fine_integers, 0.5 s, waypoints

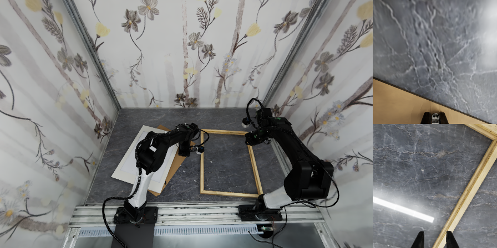R 321 -291 166, 25 9 -96, 34 -94 0, 18. L 331 69 16, 0 2 -100, -100 9 0, 8. Camera -137 74 880, 64 -2 -77, -2 -100 1
32134,-29143,16632,-30220,-5300,-4053,1822,33074,6853,1562,-21120,23058,251,777

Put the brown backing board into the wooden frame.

32132,-29142,16635,-30221,-5290,-4054,1682,33230,6555,1738,-21187,23159,35,2283
